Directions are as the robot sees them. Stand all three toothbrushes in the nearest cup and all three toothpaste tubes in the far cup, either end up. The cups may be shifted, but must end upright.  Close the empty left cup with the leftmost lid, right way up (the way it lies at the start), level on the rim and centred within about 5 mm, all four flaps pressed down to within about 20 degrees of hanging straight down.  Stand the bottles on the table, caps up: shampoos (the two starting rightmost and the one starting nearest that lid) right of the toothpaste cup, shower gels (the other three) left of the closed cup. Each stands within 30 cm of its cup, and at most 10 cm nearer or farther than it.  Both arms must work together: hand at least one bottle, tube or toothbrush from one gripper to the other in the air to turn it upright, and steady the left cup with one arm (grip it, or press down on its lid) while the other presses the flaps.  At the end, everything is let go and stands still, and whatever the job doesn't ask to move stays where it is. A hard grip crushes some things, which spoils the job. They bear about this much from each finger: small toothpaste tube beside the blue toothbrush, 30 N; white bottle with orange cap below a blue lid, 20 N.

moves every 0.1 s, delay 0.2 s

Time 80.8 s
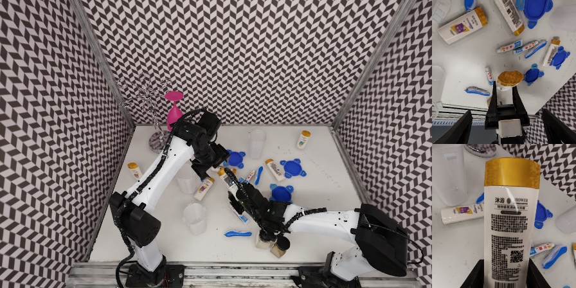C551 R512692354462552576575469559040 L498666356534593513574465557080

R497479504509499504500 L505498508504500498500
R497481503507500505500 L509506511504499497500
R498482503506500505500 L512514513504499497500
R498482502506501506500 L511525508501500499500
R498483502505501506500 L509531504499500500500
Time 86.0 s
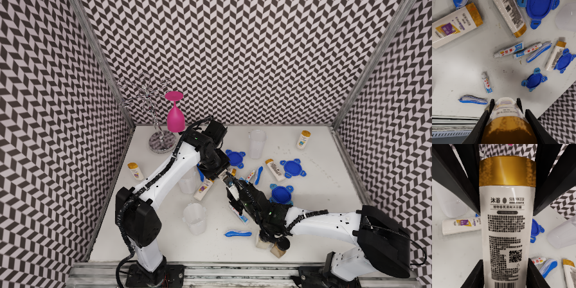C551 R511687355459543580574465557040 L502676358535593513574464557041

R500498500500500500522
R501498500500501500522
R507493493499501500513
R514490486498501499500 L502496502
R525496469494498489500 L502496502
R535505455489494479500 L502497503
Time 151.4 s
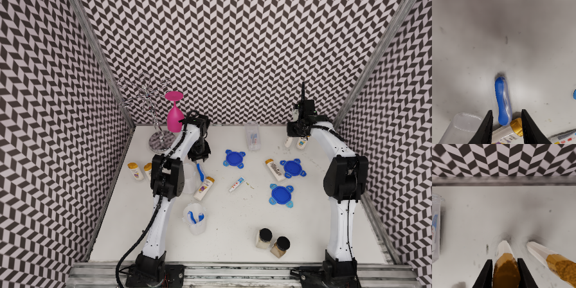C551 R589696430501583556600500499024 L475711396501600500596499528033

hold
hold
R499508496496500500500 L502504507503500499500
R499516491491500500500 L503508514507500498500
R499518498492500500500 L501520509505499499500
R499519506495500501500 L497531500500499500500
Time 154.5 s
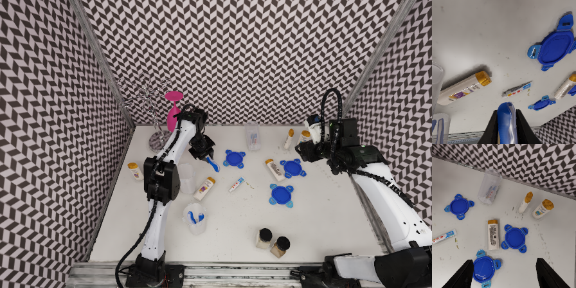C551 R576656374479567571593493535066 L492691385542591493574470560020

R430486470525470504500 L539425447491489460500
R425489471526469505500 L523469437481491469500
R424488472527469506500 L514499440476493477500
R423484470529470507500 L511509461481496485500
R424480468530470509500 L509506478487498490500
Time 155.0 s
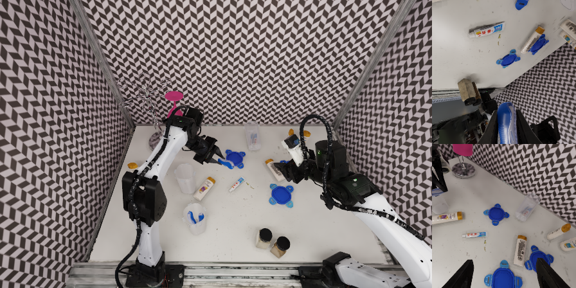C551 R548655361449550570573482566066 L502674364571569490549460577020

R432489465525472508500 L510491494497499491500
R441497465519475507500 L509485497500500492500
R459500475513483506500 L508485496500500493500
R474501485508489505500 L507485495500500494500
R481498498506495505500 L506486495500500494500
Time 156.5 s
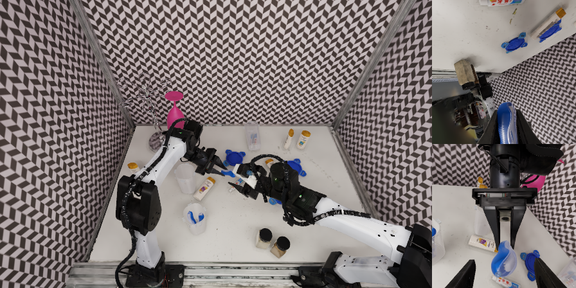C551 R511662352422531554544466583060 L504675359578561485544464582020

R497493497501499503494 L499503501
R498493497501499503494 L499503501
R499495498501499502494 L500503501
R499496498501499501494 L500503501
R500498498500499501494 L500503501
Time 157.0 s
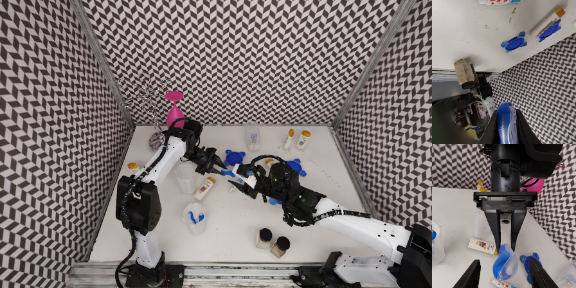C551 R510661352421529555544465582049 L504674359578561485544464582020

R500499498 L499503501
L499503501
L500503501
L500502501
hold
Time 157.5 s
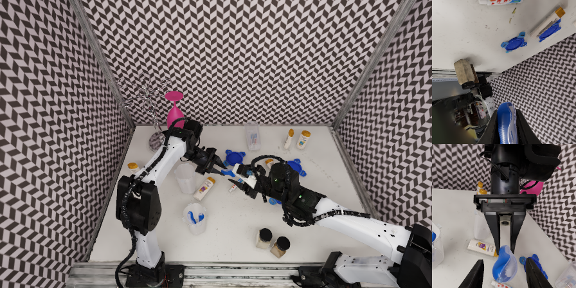C551 R510661352421528555544465582043 L504675359578561485544464582020

hold
hold
hold
hold
hold
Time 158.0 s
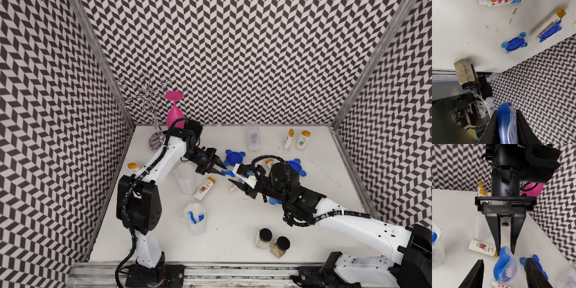C551 R510660352421528554544465583043 L504675359578561485544465582020

R501502500
R501502500
R501502501
R501502501
R501502500
R501502501
R501502501
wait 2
R500501500500501499472 L500500500500500500490
R500501500500500499472
R501501500500501499486
R500502500500500499492
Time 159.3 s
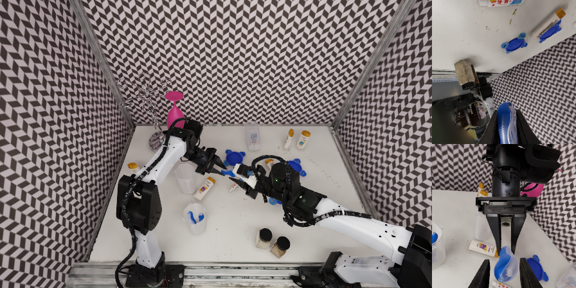C551 R510660352421528554544465583024 L504675359577562485545465582020

R500502500500500499492
R500501500500500499492
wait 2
L499500497499500500514
L498501494497500500513
R501501500 L490496490496501501510
R500499500 L483491487494503501500
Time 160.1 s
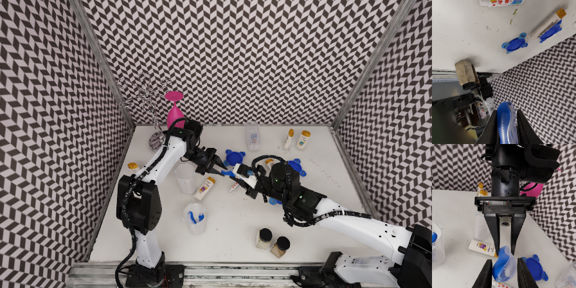C551 R510661351421529554544466583024 L504675359577562485545465582032

R507504492495500497490 L478483496498502500500
R514510484490501494490 L475478509502499499500
R521506468484501491490 L481485509502499498500
R525500456479501490490 L489493504
R508490454478501492490 L497500497
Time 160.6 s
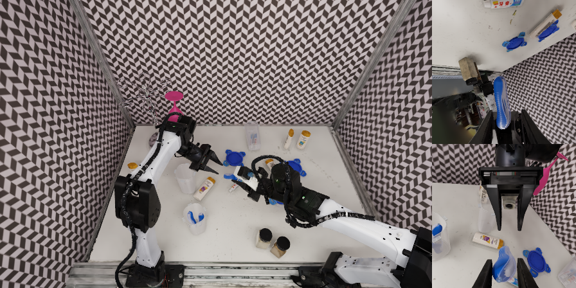C551 R514664348423538552542469585024 L497668361577562487544463582032

R492482459478502494490 L499502496
R468497466477502490490 L500500496
R453516473474502485490 L500499497
R443530480475502482490 L500499497
R442531484478503481490 L500499498
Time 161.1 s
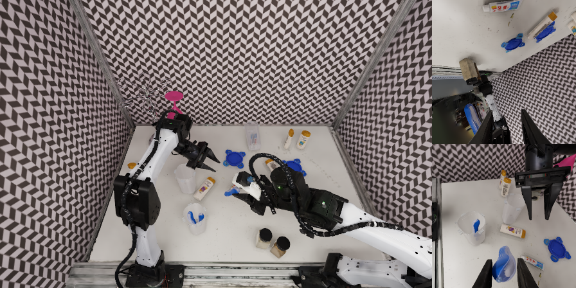C551 R506656331425554537536486592024 L497669361577562485545464582032

R450519487484503486490
R455507490489503491490
R468502494493503495490
R475501498496502498490
R487503499497502498490
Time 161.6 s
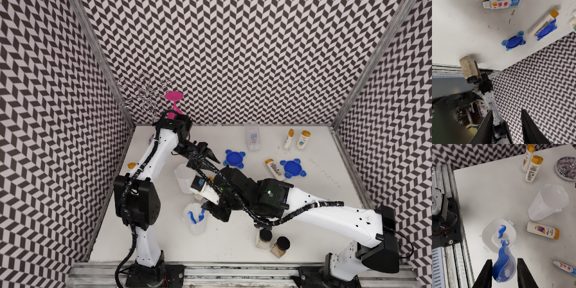C551 R483662325435572524533498594024 L497668360578561484545464582032

R493504500498502498490
R495504501
R495503501
R494504501
R494504501
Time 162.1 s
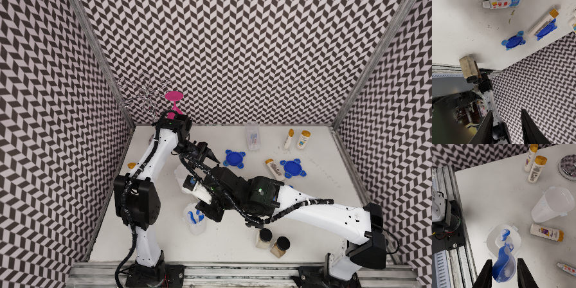C551 R482662325437574523534499594024 L497668360578561484545464582032

R494503500
R497502500
hold
hold
hold
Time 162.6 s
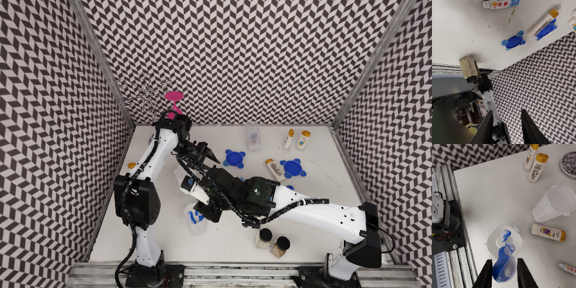C551 R480664325437574523535500594024 L497668360578561484545464582032

R499498501
hold
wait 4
R502513498496500495490
R503525496492499490490
R499541496488499485490
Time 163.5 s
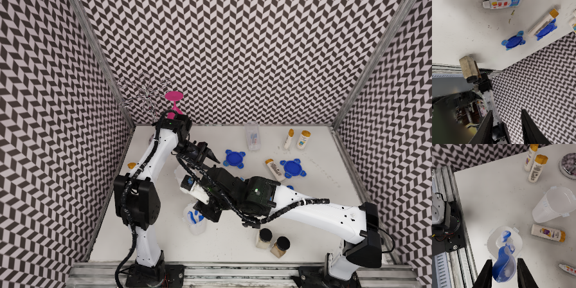C551 R480663325437574523535500594024 L497668360578561484545464582032

R497552496484498482490
R494552497483498483490
R495548500483499485490
R497539502486500487490
R498533501489500489490
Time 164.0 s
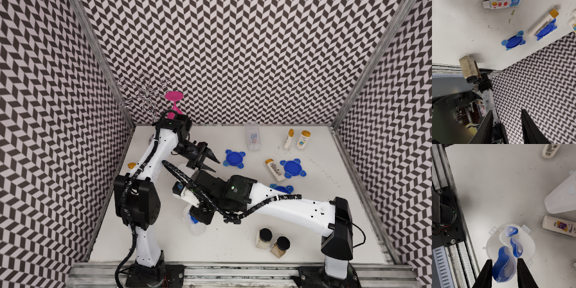C551 R475680326452587511534507594024 L497668360578561484545464582032

R498530498492500491490
R499530496493499491490
R501523496494499493490
R502516496495499495490
R506509495496500496514
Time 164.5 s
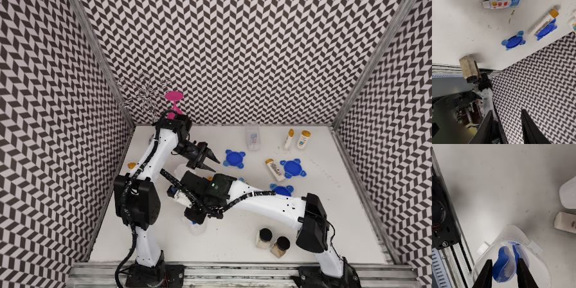C551 R472692327461592504535511593024 L497668360578561484545464582032

R509506495496500496506
R516498494495500493500
R523490493494500491500
R527459499497505499500 L499501500501500501500
R531435505501511506500 L499501501
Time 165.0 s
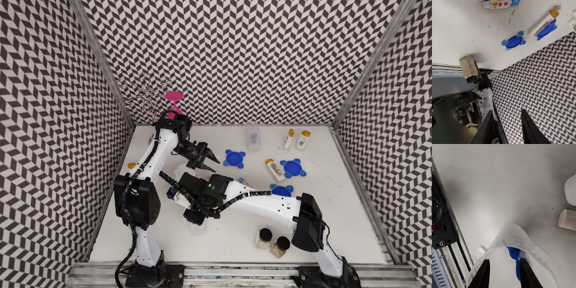C551 R473691326464593503536511593030 L497668360578561484545464582032

R553440507501517504500 L501502508509504503500
R572445509501522503500 L504502515516508506500
R588469508499523498500 L511499529527515509500
R591491508497523494500 L518495539537521512500
R590507507496522492500 L519498539540527515523
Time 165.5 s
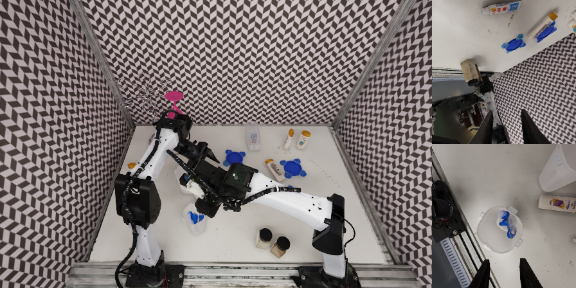C551 R490672328460591511551512585030 L497670364575565486549460577032

R589512506496521491500 L514505535539529519523
R587512505497521491500 L500520527533531525512
R584510505497521492500 L489532520529533529500
R564511504497518493500 L478546510522536534500
R545512502496515493500 L471552503518538536500
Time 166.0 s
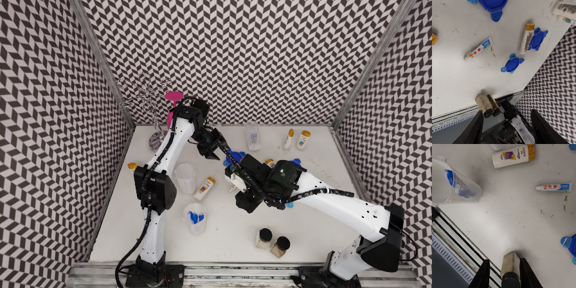C551 R523675332472594517574510567030 L503673378557582495578448534054

R524510498497509495500 L467555501515541537500
R515508494497505496500 L466556500512544538500
R512507493497503496500 L468556500508544536500
R511505494498502497500 L471556499504543534500
R511505494498501497500 L476548498502537529500
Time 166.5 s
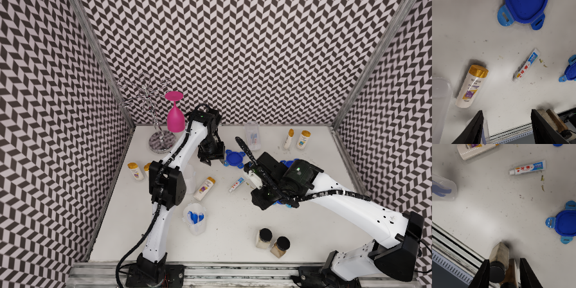C551 R532677334477595519582508557030 L494694378516598490597482485054

R511505494498501497500 L480539499501532524500
R510503494498501497500 L486525501501523517500
R507500496 L490516502501516512500
R504498498 L493507503502510508500
R502499499 L495503502502507506500
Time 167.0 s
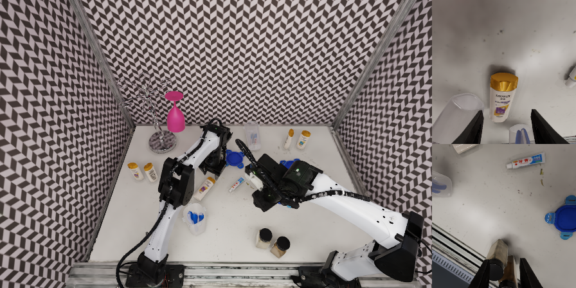C551 R534678333480596517583507556030 L489710375487598486588505453054

L497501502502505504500
L499500501501505504500
L499500501501504503500
L499499501501504503500
L500499501501503503500
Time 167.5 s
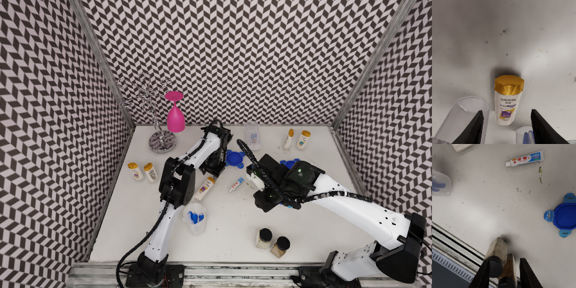C551 R535678333480596517583507556030 L487711376484598487586507450054

hold
hold
L499498501
L499497501
L500498500
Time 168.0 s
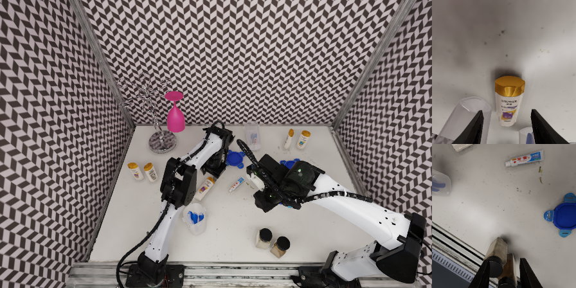C551 R535678333480597517583507556030 L487711376481598489584510447054

L500498500
hold
hold
hold
hold
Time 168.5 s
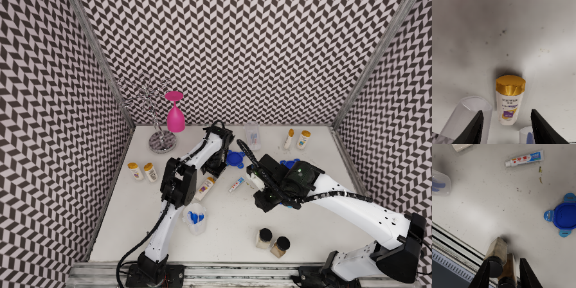C551 R535678333480597517583507556030 L487711376481598489584510447054

L503504506504502497500
L507509512508505495500
L504520504505506497500
L500523495502506499500
L499516496502504499500
L501509500504503498500
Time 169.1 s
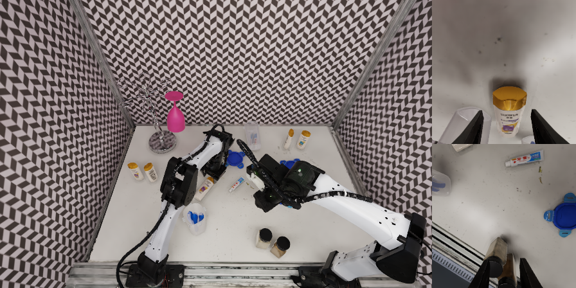C551 R535678333480597517583507556030 L487719375480597488582510444054

L502503503505502497495
L501502501504502498495
L501502500503501499494
L500502501503501499494
L499502501502500499494
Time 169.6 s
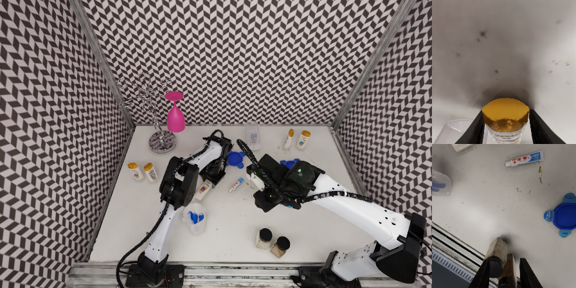C551 R535678333480596517583507556030 L486722373481597488581509442049

L499502501502500499494
L500502501502500499494
L499501501502500500494
L498501499502500500495
L497500498500500501495
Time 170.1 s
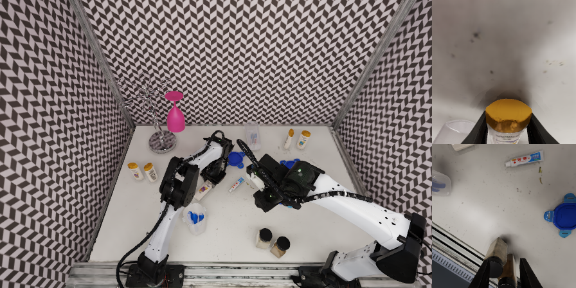C551 R535678333480596518583507556030 L487722373481597488581509442042

L495492493498500502507
L493483489495500504500
L501459499503499499500
L511436511512498493500
L516415516521496487500
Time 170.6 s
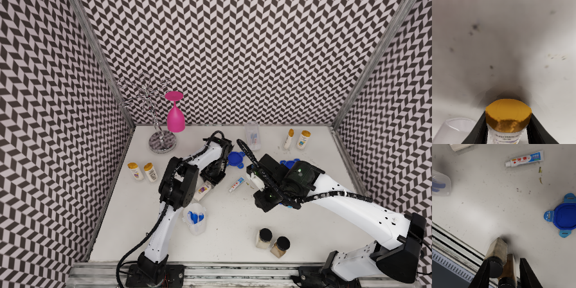C551 R535678333480596518583507556030 L486721372479597487580509441042

L517401514527494483500
L517399507528493482500
L519406504528492481500
L520410507529493479500
L521410512531494477500
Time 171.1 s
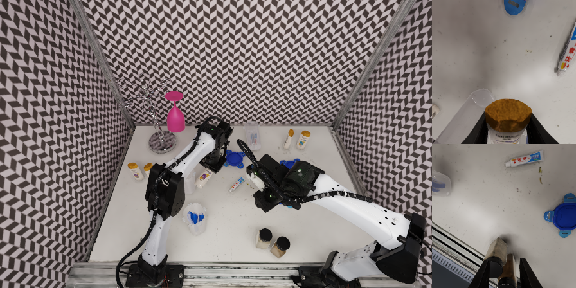C551 R535678333480596518583507556030 L490689376496599516585511448042

L510411515533495475500
L501411515535495473500
L484423513535496474500
L472432514534497474500
L456450518533498478500
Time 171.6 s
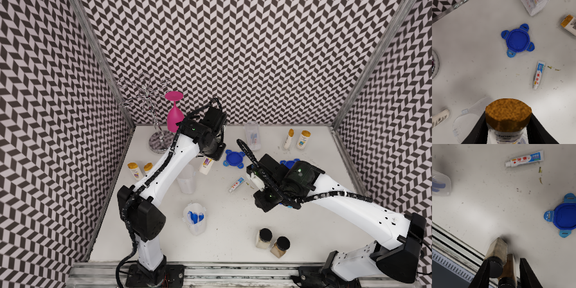C551 R535678333480596518583507556030 L491661377518585550590506456042

L448460521533500481500
L443466522534501485500
L442465523537502487500
L444462523540502491500
L445460523542501494500
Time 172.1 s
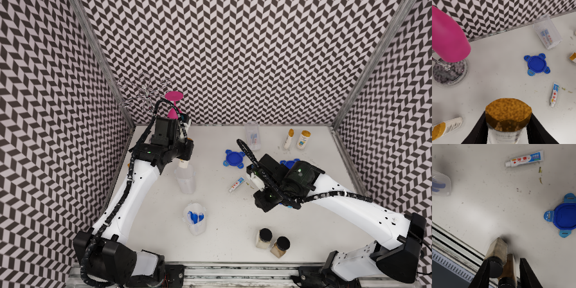C551 R535678333480596518583507556030 L462657380523564573595499470042

L454467521542499498500
L460474519541498500500
L473486513540496501500
L480491509540494501500
L492504504536494500500
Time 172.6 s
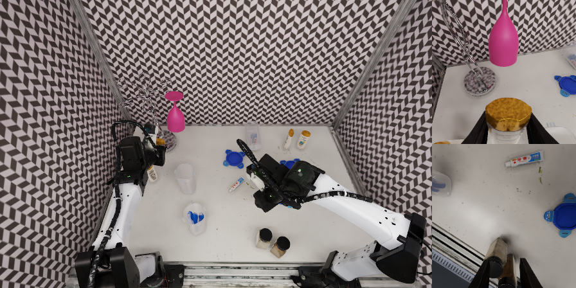C551 R535678333480596518583507556030 L439666384516539591598501482042

L498512503531494498500
L500519504523494497500
L502522503517495497500
L503510503514497498500
L503501504511498498500
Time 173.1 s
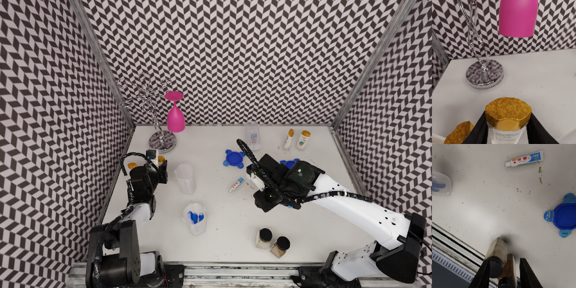C551 R535678333480596518583507556030 L437693381509529595600500490042

L502484507512499499500
L502476508512500499500
L502475507512501500500
L502478506510501500500
L502480505509501500500
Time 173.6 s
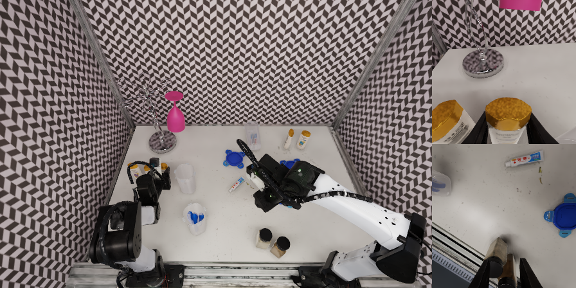C551 R535678333480596518583507556030 L437698381507528596600499492042

L502482505509501500500
L502483504508501500500
L502487503506501500500
L502491502504501500500
L501495501
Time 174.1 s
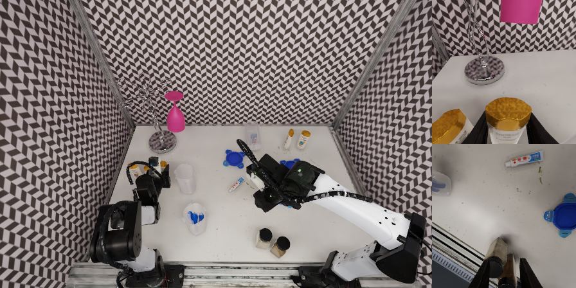C551 R535678333480596518583507556030 L437694382507522597600500492042

L501497501
hold
hold
hold
R515494493497501496500 L500497501503500500500
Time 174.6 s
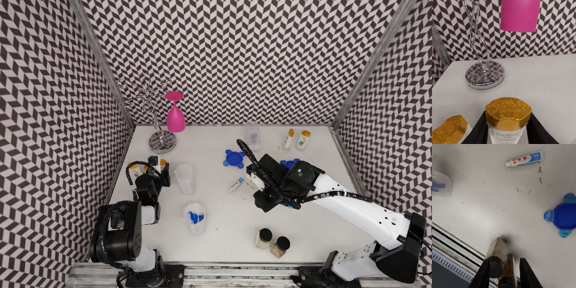C551 R535678333480596517583507556030 L437693383507520598600500492041

R530488486493503491500 L500493503507500500500
R532470493496506494500 L500505502505500500500
R526452504502508500500 L501518500501500500500
R516457507504506503500 L501524498498500500500
R510471504503504502500 L501522497497500500500
R508488497 L500511498
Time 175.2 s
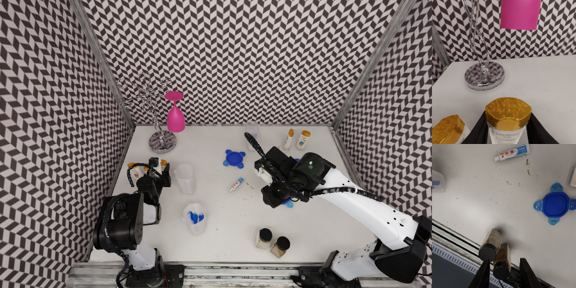C551 R542668334483597518587506549030 L438698383508519598600500492041

R506493496 L499505498
R504494498 L499501498
R503493499 L499502498
R502493499 L500501498499500500521
R502493499 L500499497500501500521
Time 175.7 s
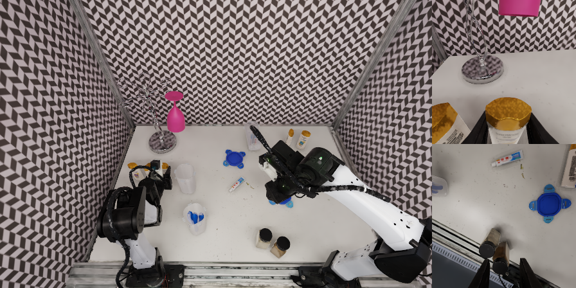C551 R543666334484597518587506549030 L438700383508519598600500492041

R502494500 L501497487497501500513
R502496499 L501495476496502500500
R501498499 L502500460487502498500
L502511450477503497500
L500500460474502497500
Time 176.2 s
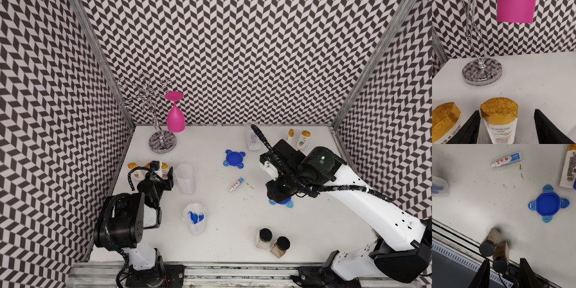C551 R544665334484597518587505548030 L439695378510517598600500490062

L500492473473503497500
L508491486470504498500
L514491492469504499500
L533502489466507500495
L548509485465509503495
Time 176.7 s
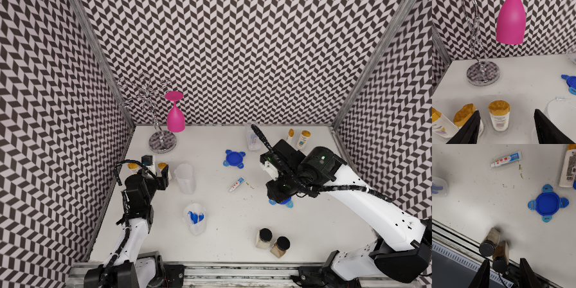C551 R544665334484597518588505548030 L440677372513530595599496488062

L559516482463511506494
L561521481462512508494
L560522483464511511494
L559518484466512513494
L557519487470512514494
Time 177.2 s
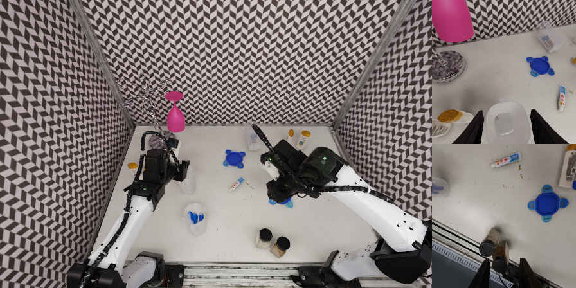C551 R544665334484597519588505548030 L469673372531560574594493466052

L553520490473512515494
L548532491476511516494
L544539493479511516494
L537552492480511517494
L532559492481511518494
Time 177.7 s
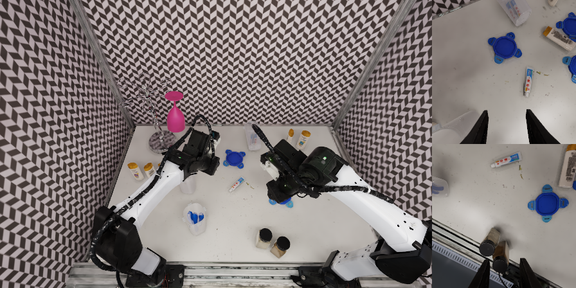C551 R544665334484597519588505548030 L498679372535581547585494447041

L527563492483511519500
L525562492484512519500
L520552493487511516500
L515543495489509514500
L507528495493506511500
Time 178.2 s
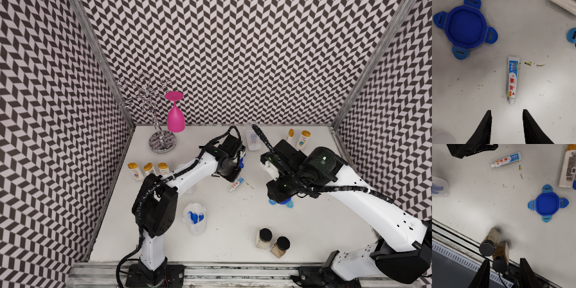C551 R544665334484597519588505548030 L515703371525594524577496436035

L502519496495505509500
L495511494496503508500
L492507495496502507500
L490506494496502507500
L489506494496501507500
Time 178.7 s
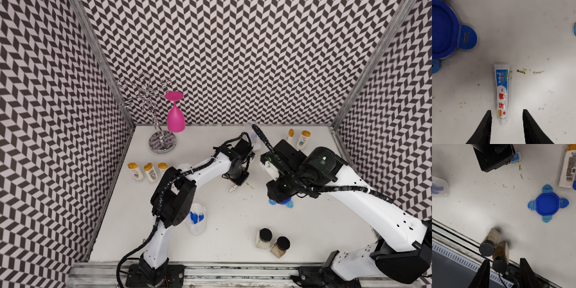C551 R544665334484597519588505548030 L520709372522595520574497432035

L489507493496501507500
L489507493496501507500
L490506494497501506500
L492504495497501505500
L495502497498501503500
